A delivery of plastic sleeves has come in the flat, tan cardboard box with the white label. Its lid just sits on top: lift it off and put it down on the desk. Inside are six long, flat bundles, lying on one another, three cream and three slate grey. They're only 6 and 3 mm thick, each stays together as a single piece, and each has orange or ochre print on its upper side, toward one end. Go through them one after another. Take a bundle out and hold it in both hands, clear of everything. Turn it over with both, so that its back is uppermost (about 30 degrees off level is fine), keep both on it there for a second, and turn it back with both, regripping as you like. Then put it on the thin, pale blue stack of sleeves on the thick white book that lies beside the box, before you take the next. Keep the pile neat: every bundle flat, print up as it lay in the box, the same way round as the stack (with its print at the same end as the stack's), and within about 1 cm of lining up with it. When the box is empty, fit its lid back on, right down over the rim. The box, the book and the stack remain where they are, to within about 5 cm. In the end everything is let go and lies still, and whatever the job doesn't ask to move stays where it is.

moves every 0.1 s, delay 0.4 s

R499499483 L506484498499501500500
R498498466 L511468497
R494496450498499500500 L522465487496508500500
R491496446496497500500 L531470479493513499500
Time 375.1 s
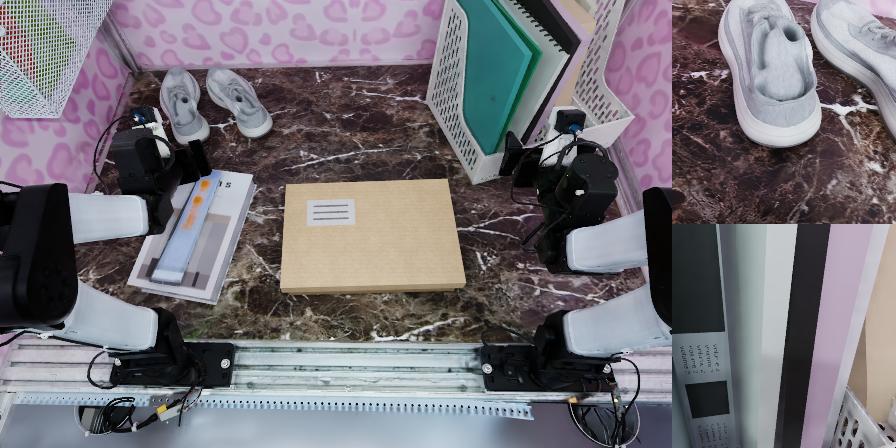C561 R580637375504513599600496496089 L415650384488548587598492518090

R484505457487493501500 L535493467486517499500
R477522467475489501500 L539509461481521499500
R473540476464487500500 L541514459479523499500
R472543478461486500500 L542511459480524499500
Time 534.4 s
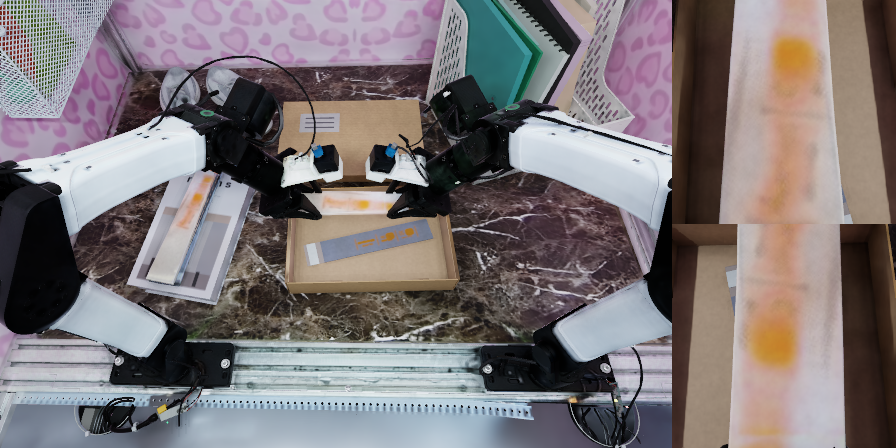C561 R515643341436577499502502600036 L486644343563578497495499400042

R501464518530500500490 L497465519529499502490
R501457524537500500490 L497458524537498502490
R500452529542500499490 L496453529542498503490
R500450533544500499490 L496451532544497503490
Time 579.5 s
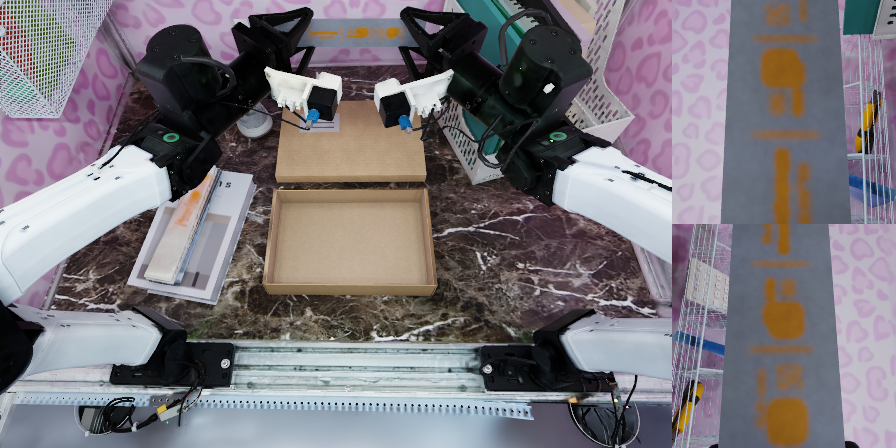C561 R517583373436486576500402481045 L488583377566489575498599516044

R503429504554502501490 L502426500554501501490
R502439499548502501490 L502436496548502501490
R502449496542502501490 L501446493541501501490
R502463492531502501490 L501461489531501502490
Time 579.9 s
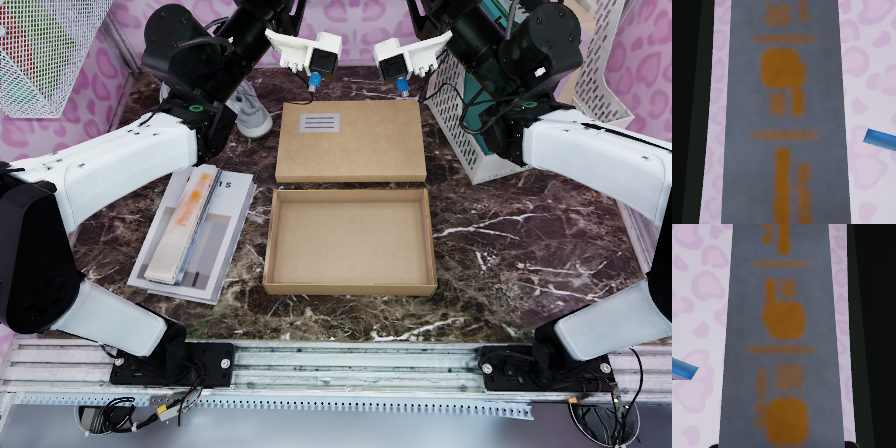C561 R518567384436455562499419441045 L488566387565457563499582557044

R502473492523502501490 L501471490523501502490
R502485493514502500490 L502483491514501501490
R501492496508502500490 L502491493508501501490
R501497498504501500490 L502496495504501501490
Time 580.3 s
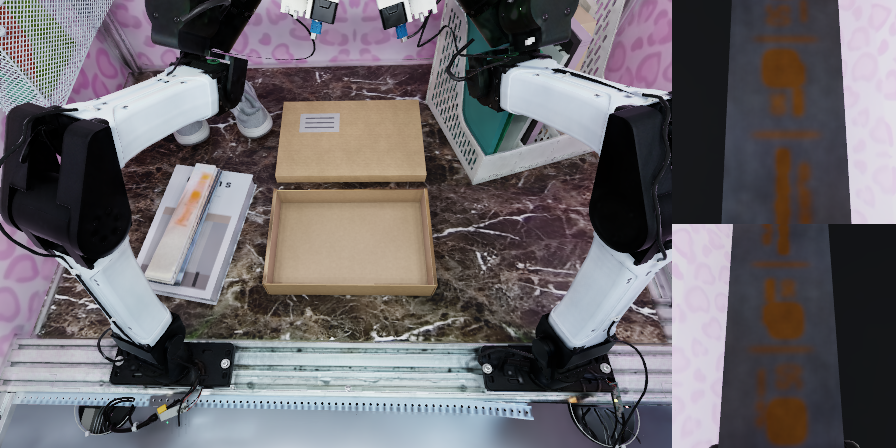C561 R518551390435434537498452412045 L489549392565434539500551586044

L501497498
L502497499
L502498499
L502498499
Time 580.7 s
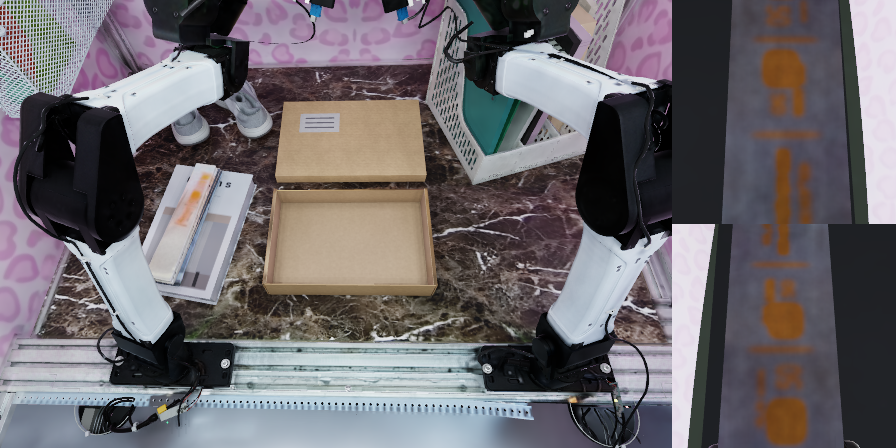C561 R518546388435429528498465406045 L489544390565429529500538593044

R500500502
R500501503
R500501503
R500501503
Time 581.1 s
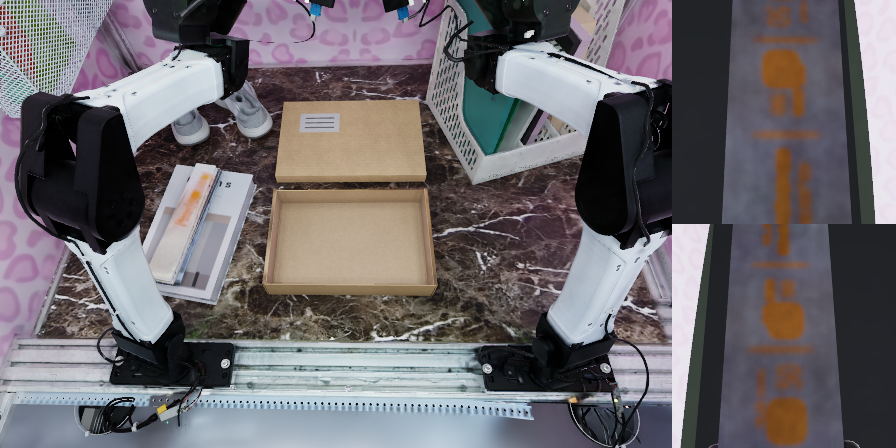C561 R518545388435429526498467406045 L489543389565429527500536593044

R500501503
R500501503
R501501502
R501501502
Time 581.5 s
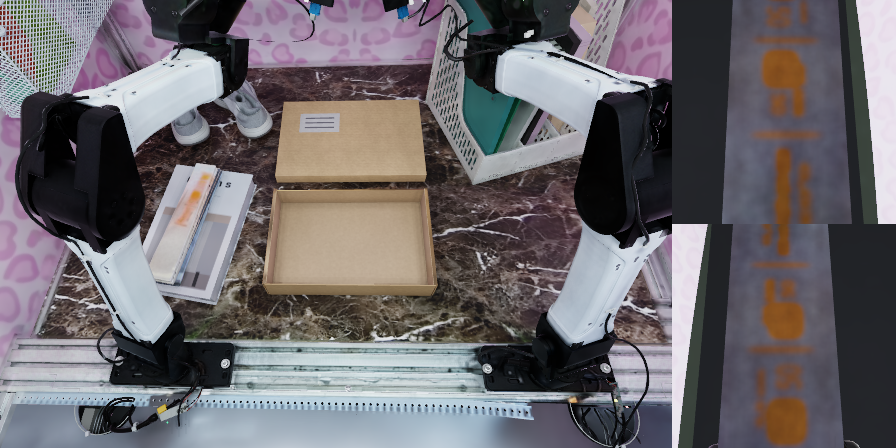C561 R518545388435429526498468405045 L489543389565429527500535593044

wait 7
R500504499497501501490 L500503499497500500490
R500507498494501501490 L500507497494500500490
R501517494486501501490 L500517493486500500490
R500521487481501500490 L499522487481500499490
R500525477473501500490 L500527478474500499490
R501528473469501499490 L500530473469500499490
R500536474463500499490 L500539475463499499490
R500542479460500500490 L499545479460499499490
R500550484457500499490 L499552484457498499490
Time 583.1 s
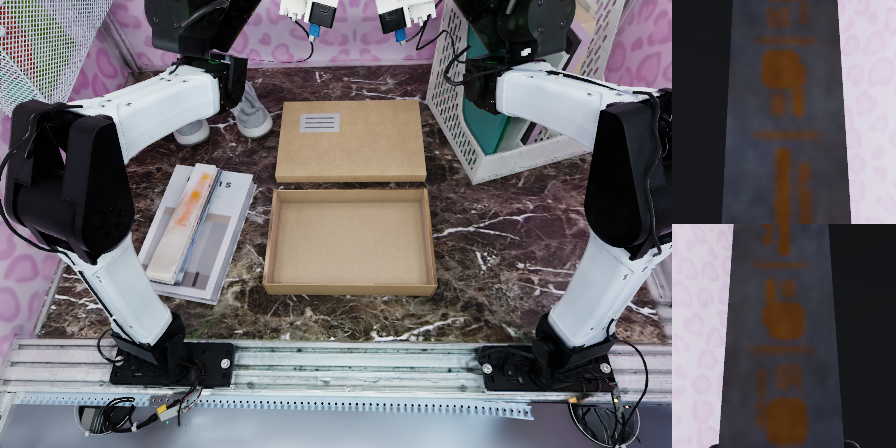C561 R518554387436433538498452412045 L489551389567436538500551586044

R500555486454501499490 L499558486455499499490
R500558486453501499490 L499561486454499499490
R500561485453501499490 L499563485453499500490
R500564484452501500490 L500566484452498500490
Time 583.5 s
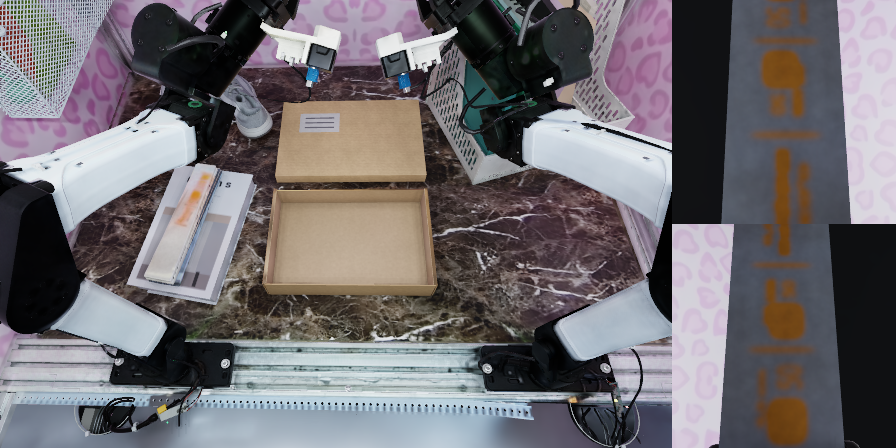C561 R518563376436449558498426433045 L489561379567453557499577564044

R500566482451501500490 L500569482452498500490
R500568481451500499490 L500571480451498500490
R500568479451500499490 L500571478451499500490
R500566477452500499490 L500569477452499500490
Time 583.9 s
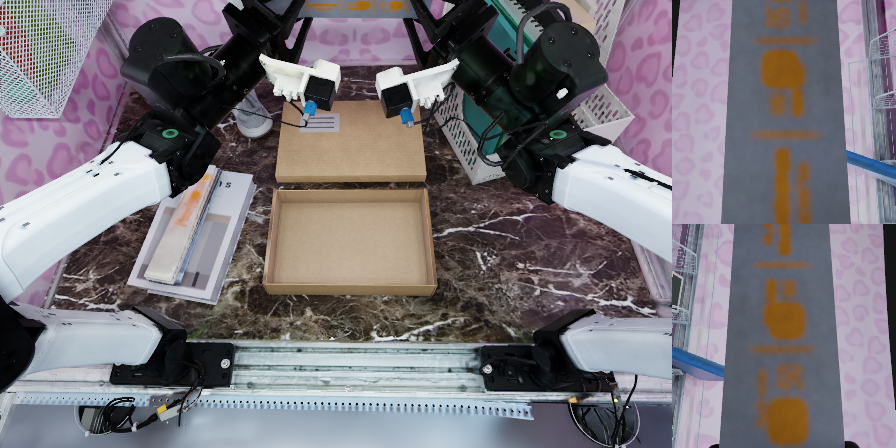C561 R518575369437476574499405469045 L488575373567480571499596528044

R500560475453501499490 L500563475454500500490
R500555473455500499490 L500558472455500500490
R501554472455500500490 L501556471456501500490
R501556472455500500490 L501558471455501500490
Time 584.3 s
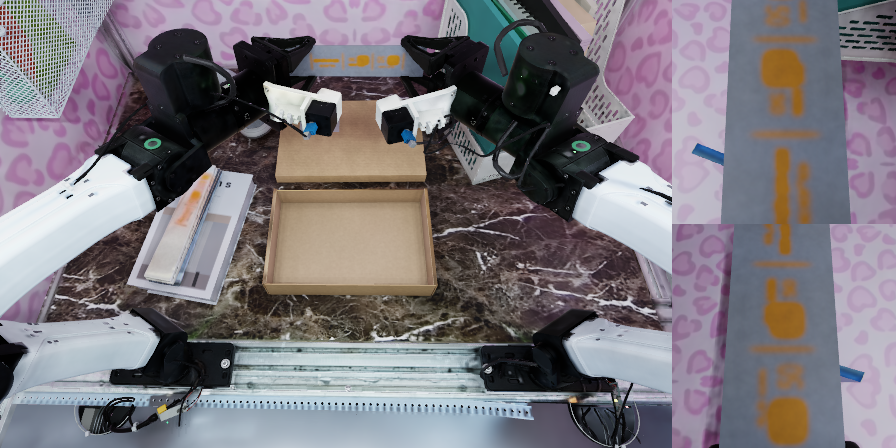C561 R518592364437511577500401515045 L488593368566516573497598482044

R501557472454500500490 L501559471455501499490
R501555471454500500490 L501557470455501498490
R501552471455500501490 L501554470456501498490
R500550470455500501490 L502551469456502498490
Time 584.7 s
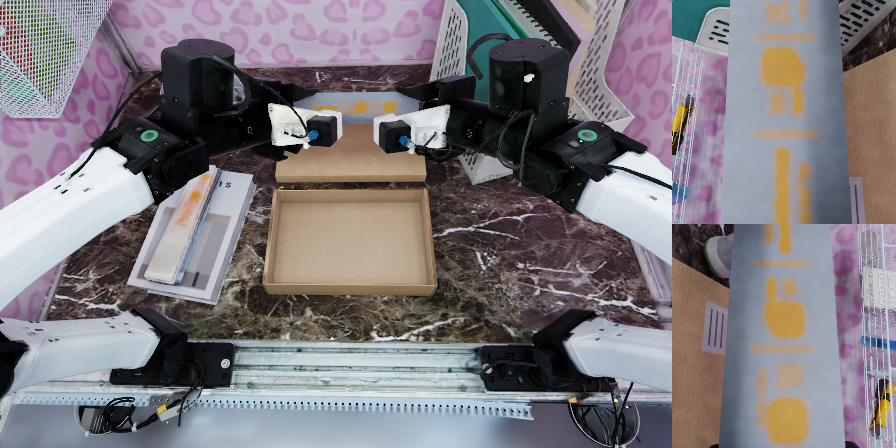C561 R517609356437546563501420560045 L488611360564550558496578437044

R500548469456500502490 L502548469457502497490
R499540472461500502490 L502540472462502497490
R499532474466501502490 L502533474467502496490
R499519480475501502490 L502520480476502496490
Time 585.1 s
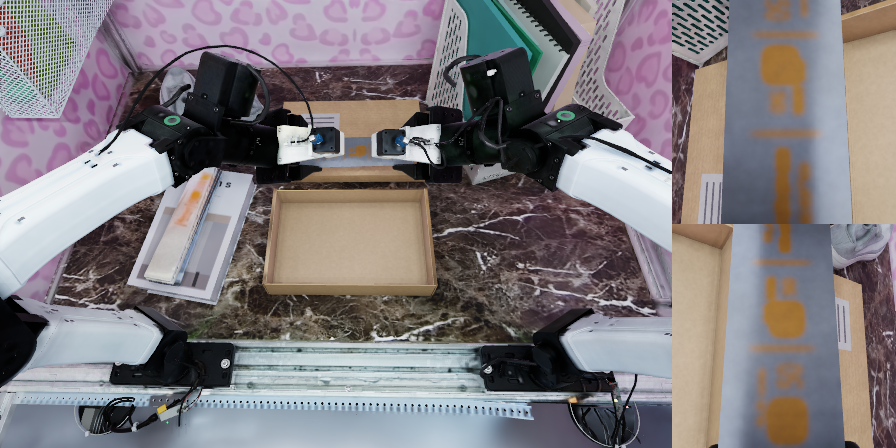C561 R517624351437567540501450587045 L487627354563570535497547412044

R499511485482501502490 L501511485483501496490
R499502490489501502490 L501502491490501496490
R499498493494501502490 L501497495495501496490
R499495495496501502490 L502495498498501496490
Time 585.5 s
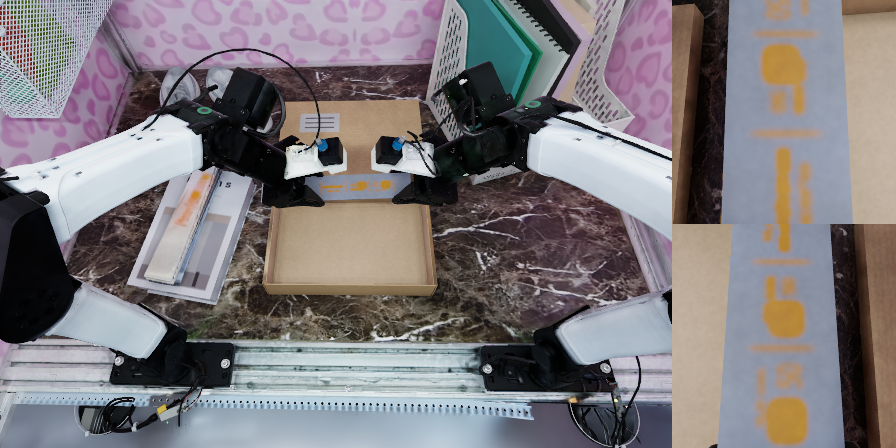C561 R517638346437577512502486599045 L488641347562578506496510401044

R499495496497501502490 L502494499499501496490
R499495496498501502490 L502495499499501496490
R498495497498501502490 L502494499499501496490
R498494497498501502490 L502495499499501496490
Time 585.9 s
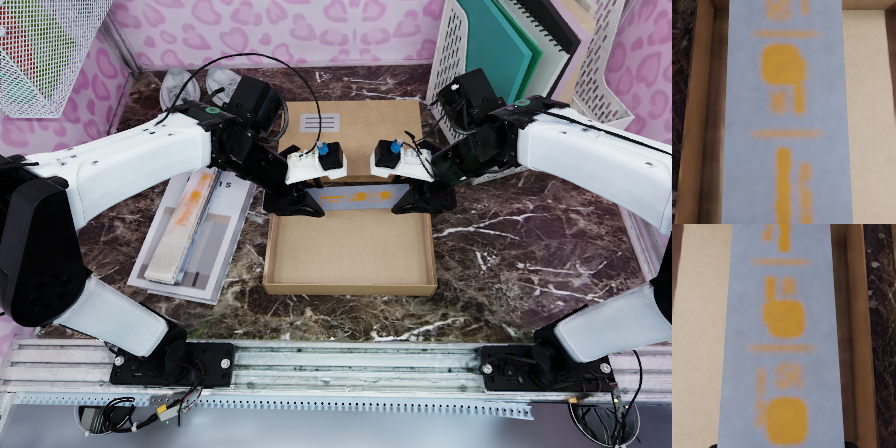C561 R517641343437578504502497600045 L487644345562579498497500400044

R498495498 L502495500499501497490
R499495498 L502496500
R499496499 L501497501
R500497500 L502498501
R500497500 L502498502
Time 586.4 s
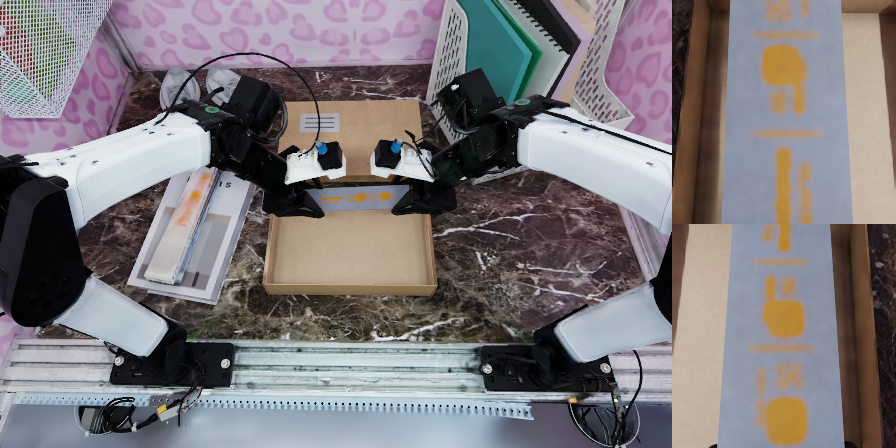C561 R517640343437577502502498600045 L487644344562578496496498400044

R500497500 L502499502
R499498501 L502499502
L501500502
hold
